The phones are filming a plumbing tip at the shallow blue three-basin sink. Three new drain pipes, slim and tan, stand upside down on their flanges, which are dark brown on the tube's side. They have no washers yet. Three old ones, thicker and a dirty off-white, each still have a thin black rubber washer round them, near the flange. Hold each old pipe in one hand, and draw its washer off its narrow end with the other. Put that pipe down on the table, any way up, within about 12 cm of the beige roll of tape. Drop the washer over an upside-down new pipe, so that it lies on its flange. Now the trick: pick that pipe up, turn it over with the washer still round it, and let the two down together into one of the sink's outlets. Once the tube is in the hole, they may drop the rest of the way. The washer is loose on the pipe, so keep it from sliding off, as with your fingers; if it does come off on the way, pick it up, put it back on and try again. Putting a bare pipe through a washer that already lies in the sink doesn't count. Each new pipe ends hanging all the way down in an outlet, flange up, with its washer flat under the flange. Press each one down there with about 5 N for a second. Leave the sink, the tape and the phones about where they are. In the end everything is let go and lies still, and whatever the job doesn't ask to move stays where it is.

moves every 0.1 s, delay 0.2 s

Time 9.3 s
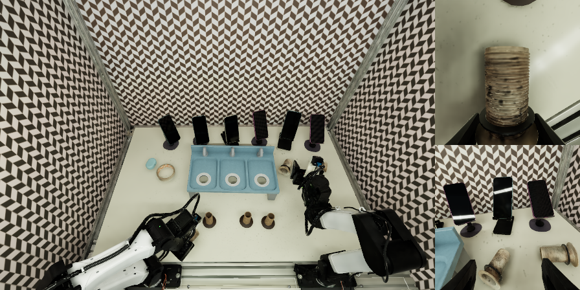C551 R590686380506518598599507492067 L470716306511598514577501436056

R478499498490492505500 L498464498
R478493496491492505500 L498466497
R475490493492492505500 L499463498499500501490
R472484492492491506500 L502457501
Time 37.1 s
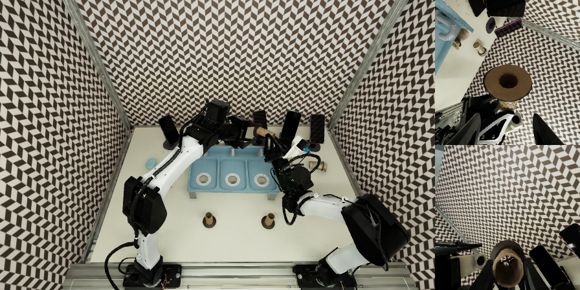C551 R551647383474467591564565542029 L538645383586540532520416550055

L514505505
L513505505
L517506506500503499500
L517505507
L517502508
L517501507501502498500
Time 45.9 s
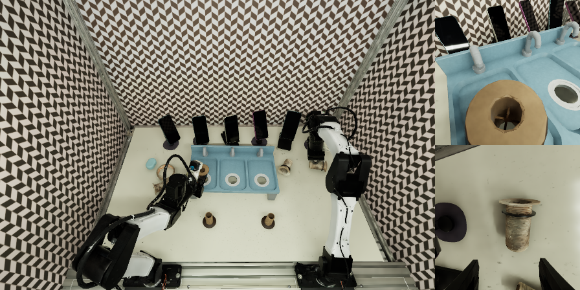C551 R616705399529595507482513403061 L487692370547533582587500451027

R500503494496501500500 L499499502
R500501496 L499499501
R500499498
hold
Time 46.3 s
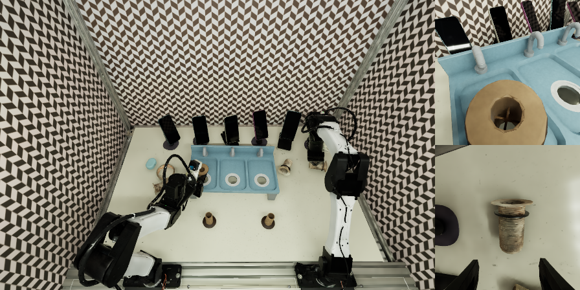C551 R616706397529596502480508402061 L487692371546532583587500451027

hold
hold
hold
hold
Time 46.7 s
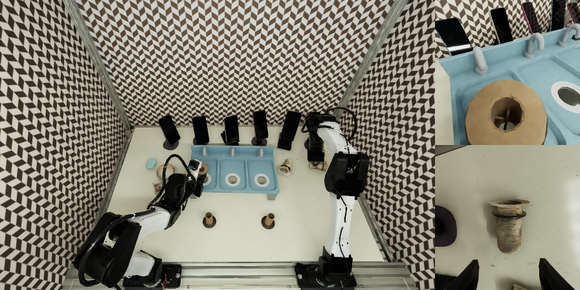C551 R616706397528596502480508402061 L487692371546532583587500451027

L502501500
L503501499
L503501499
L504501499499501500490
L502501500
L502500500
L502500500
L503500499
L503500499
L502500500
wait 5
L502499500
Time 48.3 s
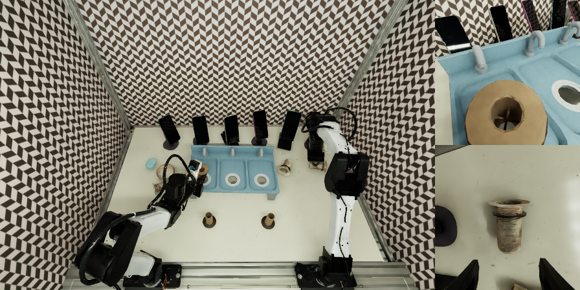C551 R616706397528596502480508402061 L487693371546533583587500451027

L502498500
L501497501
L500497501
L500497502
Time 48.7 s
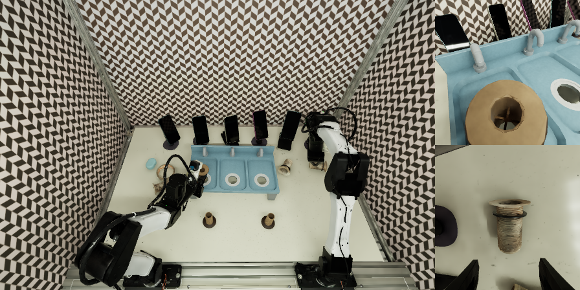C551 R616706397528596502480508402061 L487693370546533582587500451027

L500498501
L499498501
hold
hold
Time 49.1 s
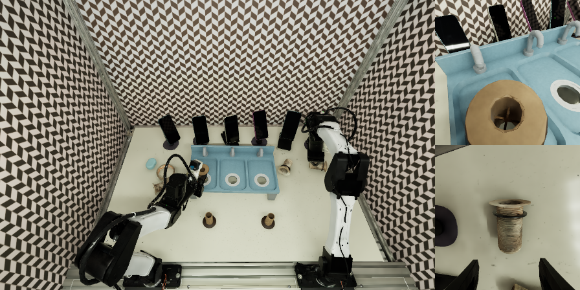C551 R616706397529596502480508402061 L487693371546533582587500451027

L500500500
L501501500
L501504500499500500490
L501507500498500501490
L501507500
L501508500498501501490
L501509500
L501509500498500501490
L501507500
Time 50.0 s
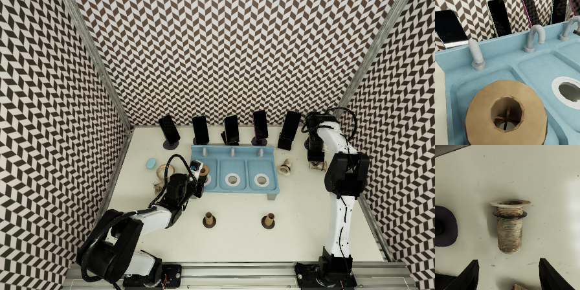C551 R616706397529596502480508402061 L487695371546536581587500451027

L501504500499500500490
L501502500
hold
hold
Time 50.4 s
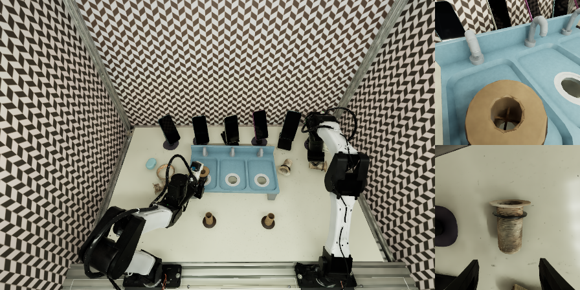C551 R616706397529596502480508402061 L487697371546538581587499451027

hold
L501501500500500500540
L501501500500501500540
L501500500500501500530
hold
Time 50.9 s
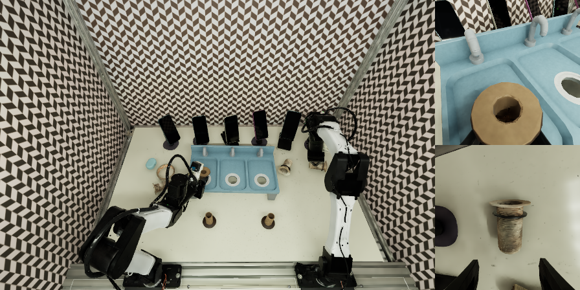C551 R616706397529596502480508402061 L487698371546538580587499451065

hold
hold
hold
hold
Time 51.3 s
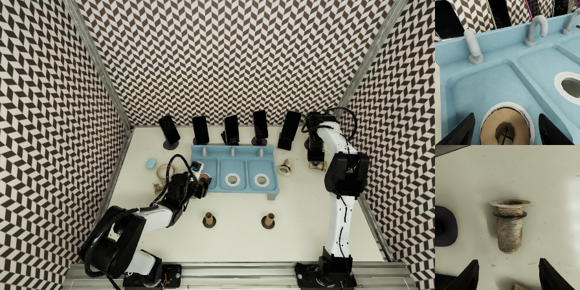C551 R616706397529596502480508402061 L488698371546538580587499451067

hold
hold
hold
hold
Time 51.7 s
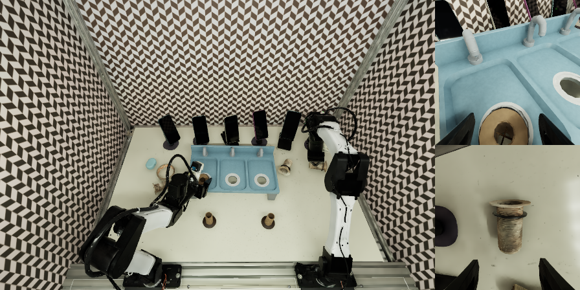C551 R616706397529596502480508402061 L488698371547538580587499450067

L499501501498499502468
L500501501496499503468
L499502500490499506482
L497504498484499510500
L496505496479499513500
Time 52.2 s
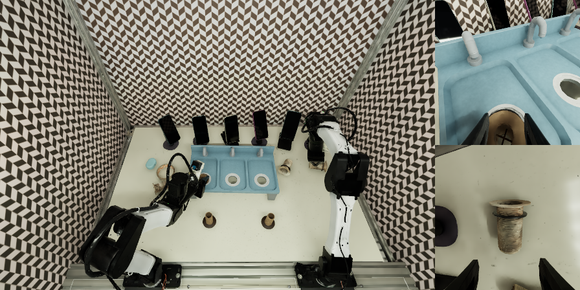C551 R616706397529596502480508402061 L488697371546539579587498450036

L494508492476499516500
L492516487472499518500
L489521483470499520500
L488524481468499521500
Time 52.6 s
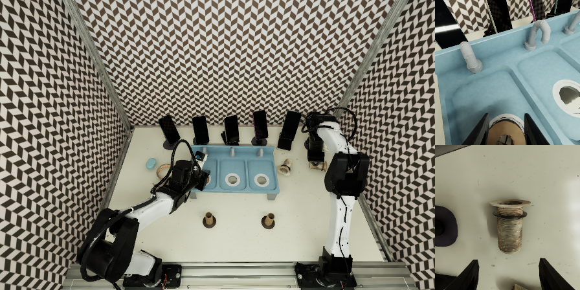C551 R616706397529596502480508402061 L490693375544553573587497450036

L487527480467499522500
L486527478467500522500
L485525476467500522500
L484522475467500522500
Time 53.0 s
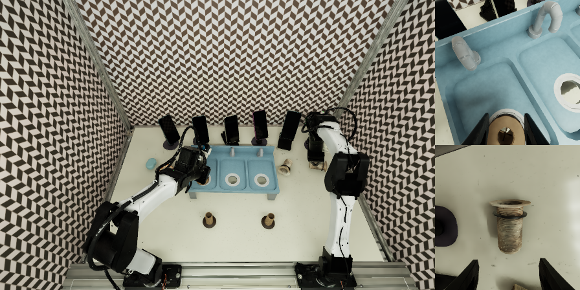C551 R616706397529596502480508402061 L490692376534576556587497451036

L484520474467500522500
L484518473468500521500
L483517471468501521500
L482518470471501520500
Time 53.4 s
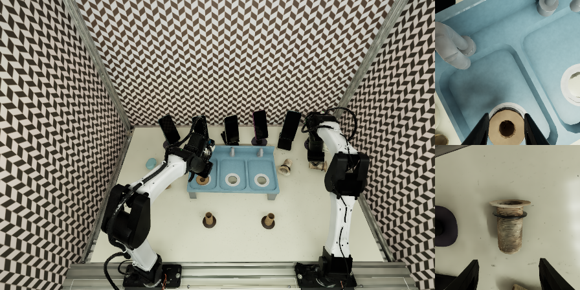C551 R616706397529596502480508402061 L490694376523590538588498452036

L482520470473501518500
L482521470479501515500
L484519472484501512500
L486517475488501510500
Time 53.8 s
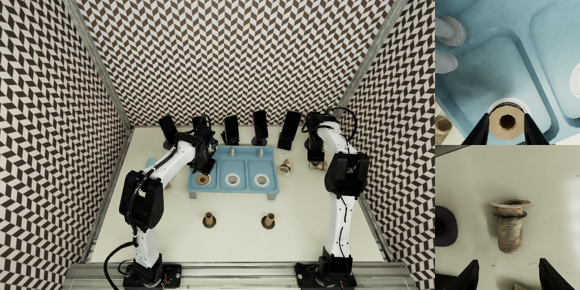C551 R616706397529596502480508402061 L489698375512598517588498452036

L488515479491501509500
L488517480491501508500
L488519480490501508500
L487519480490501508500
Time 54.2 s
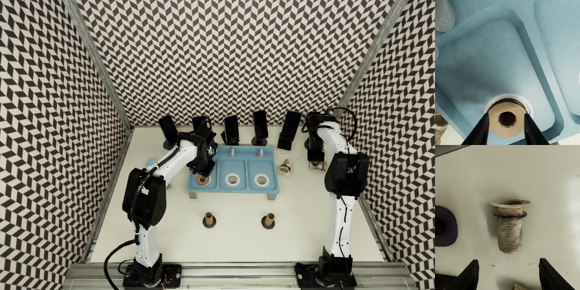C551 R616706397529596502480508402061 L488699373510599514588498452036

L488518480491501508500
L488515480491501508500
L488514481492501507500
L488513482492501507500
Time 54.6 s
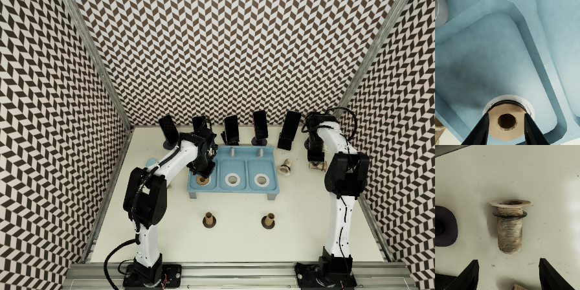C551 R616706397529596502480508402061 L488700373509599512588498452036

L488513482492501507500
L490510484493501507500
L493507488495501505500
L495504491496500503500
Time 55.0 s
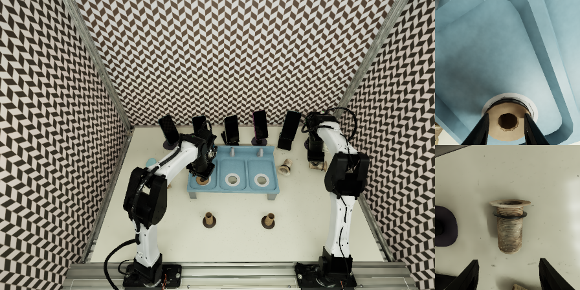C551 R616706397529596502480508402061 L486702371506599509588499452036

L495504492496500502500
L496504493496500502500
L496504494497500502500
L496504494497499502500
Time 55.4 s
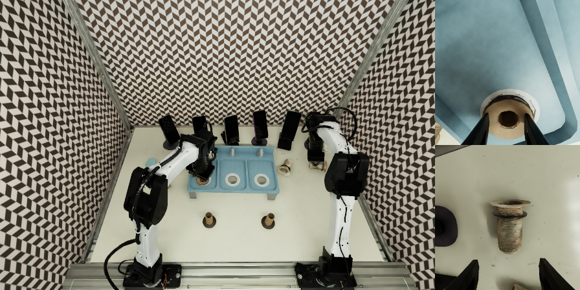C551 R616706397529596502480508402061 L486702370504600509587500451036

L497504495497499501500
L497504495
L497503496
L497503496
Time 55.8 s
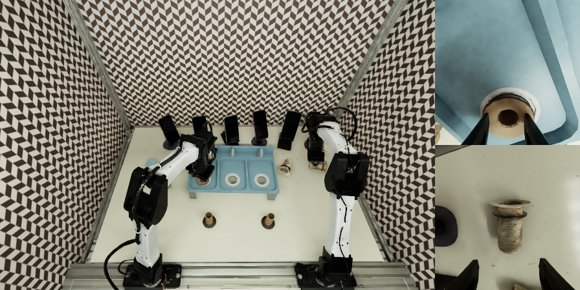C551 R616706397529596502480509402061 L486702369504600508587500451036

L498503496
L498503496
L498503496
L497503496
L497503496
L498504495
L498504495
L498504495
L497504495
L497504495
L497504495
L497504495
L497504495
L497504495
L498504495
L498504495
L497504495
L497504495
L497504495
L498504495
L497504495
L497504495
L497504495
R502508500 L498496496
R503517501 L498488497
R505525500 L498481497499500501500
R506528499500501500500 L500476501
R506526500 L504473509505499498500
R506523502 L507471515508499496500
R505519502 L508473517509499495500
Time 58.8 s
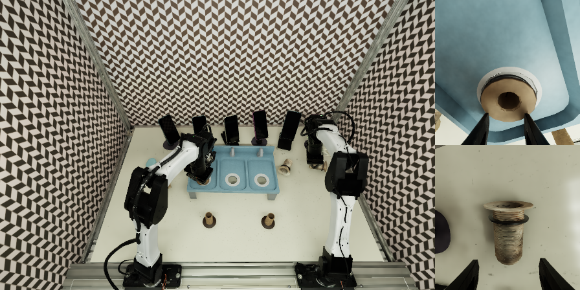C551 R616711397529596502479508402061 L483701365500600500587500451036

R504518501 L509475517509500495500
R503518499 L509476517509499495500
R503518498 L509477518509499495500
R503519497 L509479518509499495500
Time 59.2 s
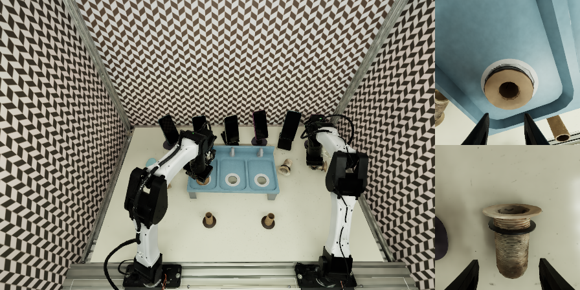C551 R618715398529596504479511403061 L483697365499600499587500451036

R504520496 L509480518509499495500
R504518496 L509482517509499495500
R503515496 L509483517509499495500
R502512496 L509484518510499495500
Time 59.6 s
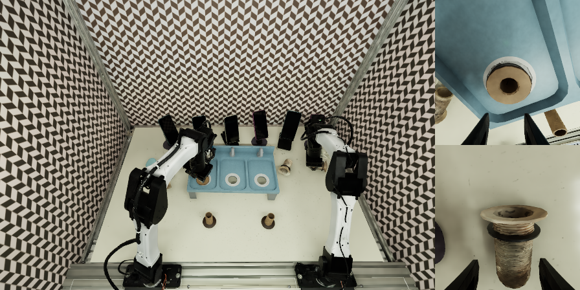C551 R618717398529596505479511403061 L483695365499600499587500451036

R501511495497500500500 L510484518510500495500
R501511495497500500500 L510484519510500494500
R501510495497500500500 L510484519510499494500
R501507497 L509486517509499495500
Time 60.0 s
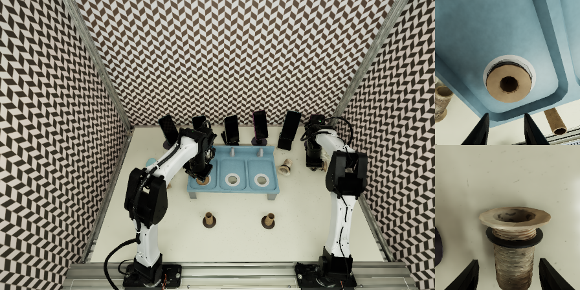C551 R618718398529596504479511403061 L483695364499600499587500451036

R501502499 L507489513507500496500
L504493507505500497500
L502495503503500498500
L501496501
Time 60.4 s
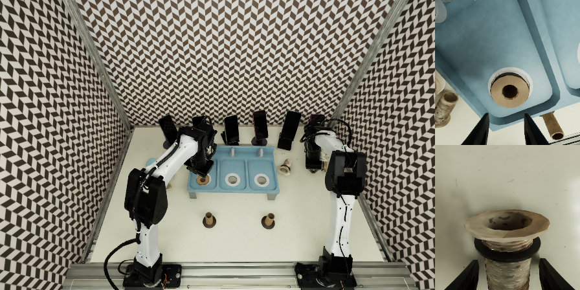C551 R619721397529596502479509403061 L485693369502600506587501451036

L500496499
L499496498
L499497498
L499499498
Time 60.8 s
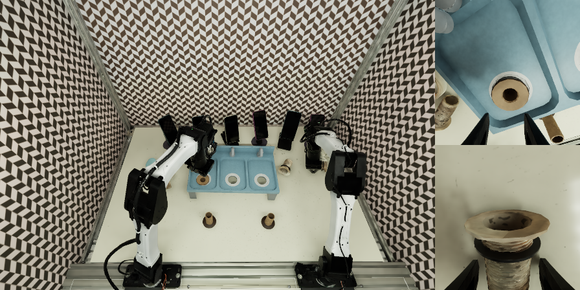C551 R619721397529596502479509403061 L486692369503600507587501451036

L499501498
L499502498
L499503498
L499502499
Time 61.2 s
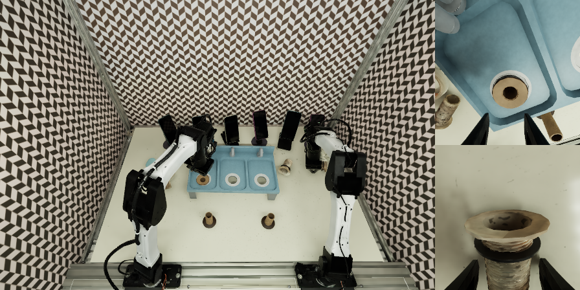C551 R619721397529596502479509403061 L485691369504600509587501451036

L499503499
L499502499
L499502499
L499502499
L499502499
L499502499
L500502499
R500500500500500500460 L501501499498499499538
R500500500500500500460 L502500499498498498538
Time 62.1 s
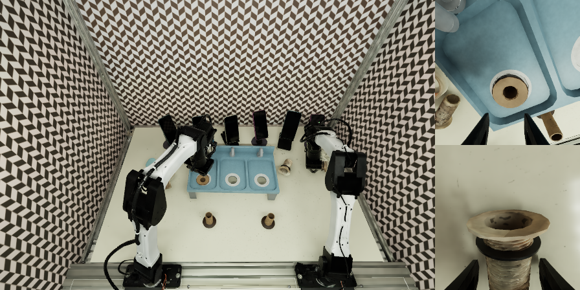C551 R619721397529596502479509403061 L485691369504600508587501451036

R500500500500500500478 L505498498496497496520
R500500500500500500483 L510495498495496494500
R499494500500500500483 L513493498493494492500
R499488500500499501483 L514492499493493490500
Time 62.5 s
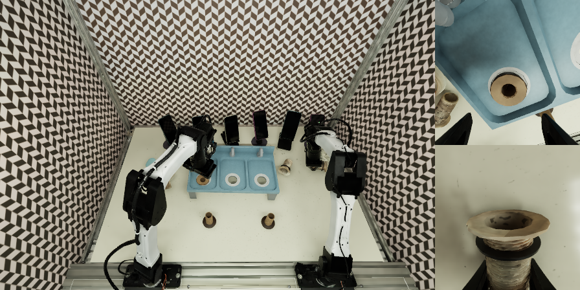C551 R619721397529596502479509403038 L486691368504600506588499452073

R493475498501496502490 L514494498491492490500
R487464494501492504490 L513494497490492490500
R487467494501492504490 L511496499493493492500
R479460492504487506490 L511496498493494492500
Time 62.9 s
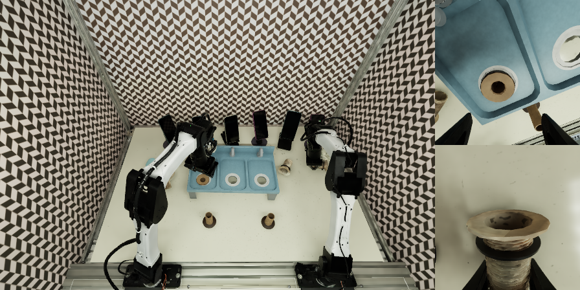C551 R619719397529596501480507402038 L489688367512599501590490457073

R469457490505482509490 L511495497492493492500
R469465490505484508490 L510495499493494493500
R464467488505481510490 L511495500493494492500
R462471484505479511490 L512495498492493491500
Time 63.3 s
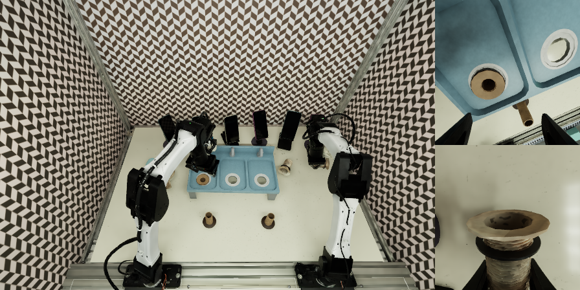C551 R614709393525597505492507401038 L491686366518598496591481463073

R468478486504482510490 L510497499493494492500
R465475489506480510490 L511495499493494492500
R461474490507477511490 L512494499492494491500
R453476487505474512490 L514493499491493490500
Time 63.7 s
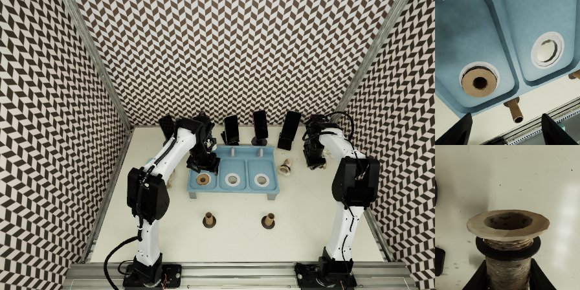C551 R607703388518598509508508401038 L493685365524597492591474468073

R448475489505472513490 L515492498490492489500
R447476489504471514490 L515492497490492489500
R448479486503471514490 L516492497490492488500
R449479482503471515490 L516491497490492488500
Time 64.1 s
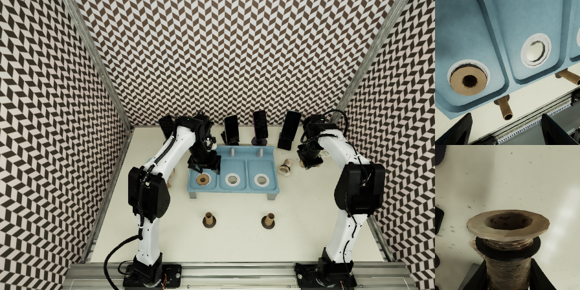C551 R597698385508599514528511405038 L496683364531594488591467474073

R449478480503471515490 L516491498490492488500
R449476478504471515490 L516490499489491488500
R449475478504471515490 L516490498489491488500
R450476475504470515490 L516490498489492488500
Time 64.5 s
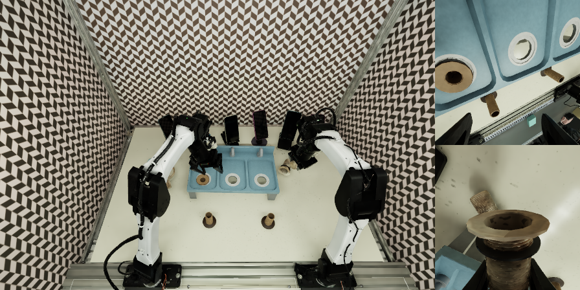C551 R585694380494599514551515415038 L499681363540590484589457483073

R451476474504470515490 L516490497489492488500
R452476472505471516490 L517490498489492488500
R452475471505471516490 L517490498489492488500
R453474469505471517490 L517489498489492487500
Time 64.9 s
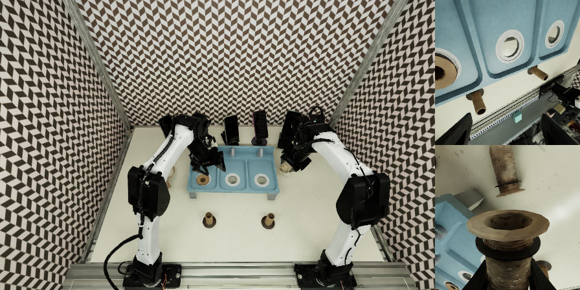C551 R573689374481598512570522431038 L502678362549585480586449493073

R454473468506471517490 L516490499489492487500
R456474466506471517490 L516490499490491487500
R457473464506471518490 L516490499490491487500
R457472464506471518490 L516489498490492487500
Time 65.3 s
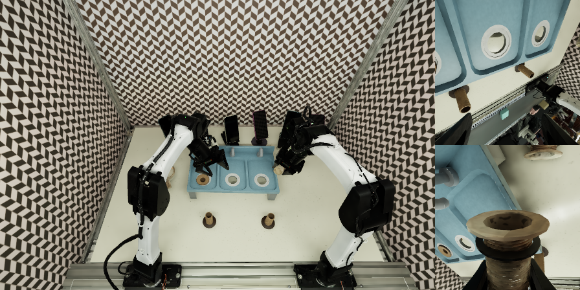C551 R562684367469595508582531452038 L505676361557579477581442503073

R458473464506471518490 L516484498491492486500
R456476465505471518490 L516481498492492486500
R456479466505471518490 L515480497492492486500
R455482467504471518490 L515477498493492485500
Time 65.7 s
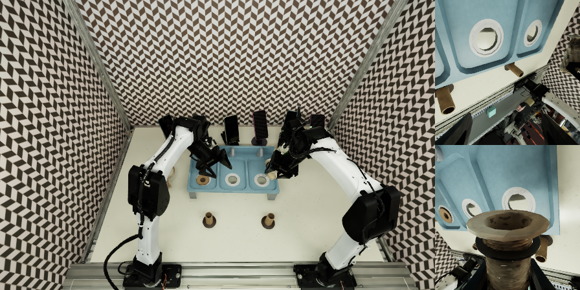C551 R553678359457590503588542476038 L509676360564572474576437515073

R457484470504472517490 L515476497494492485500
R465485476503478516490 L513478498495494487500
R469486479502481515490 L511480499496495488500
R472487483501484514490 L511481500497496489500
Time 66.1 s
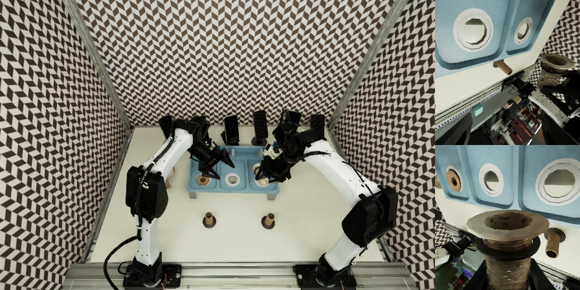C551 R542676350449586492586551502038 L512674359573564474569433527073

R472488483501484513490 L510483498497496490500
R473489485501486512490 L509482498497497490500
R476489487500488512490 L508482498498497491500
R480490490500491511490 L507483499499498492500
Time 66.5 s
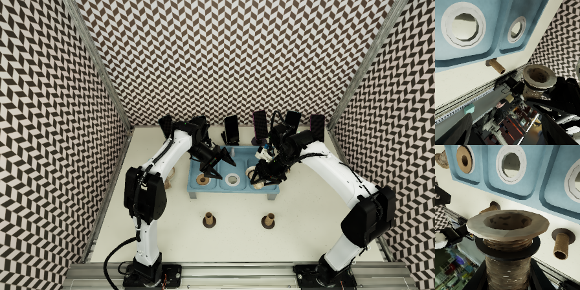C551 R538675347447584487583555512038 L513673359576560475565431532073

R481489491500492511490 L507484498499499492500
R481490491500492511490 L507484498499499492500
R479490489499491511490 L506484497499499492500
R479490490499491511490 L506484497499499492500
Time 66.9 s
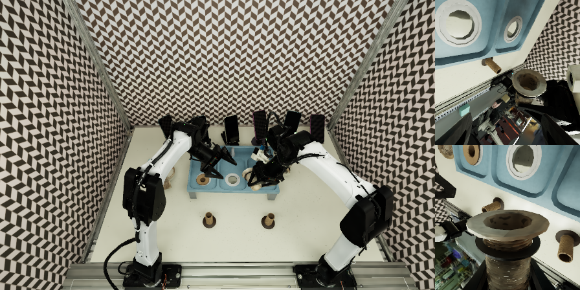C551 R535675345445582484580557518038 L514672359578558476563430535073

R481490491499492510490 L506484497499499492500
R484490492499494510490 L505485498500500493500
R486489493499495509490 L505486498500500493500
R487490493499496509490 L504486498500500494500
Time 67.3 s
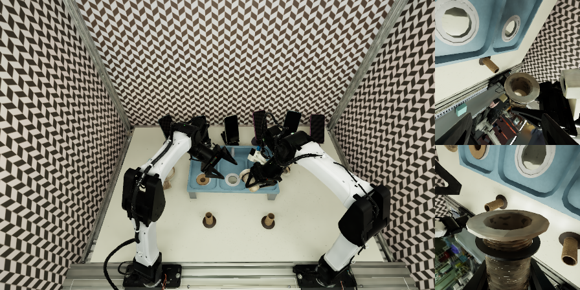C551 R533675344445581482578558522038 L514671359579557477561430536073

R487490494499496509490 L504486498500500494500
R487490494499496509490 L503488498500500495500
R488491495499497508490 L503491498501500496500
R490492497499498507490 L502495499
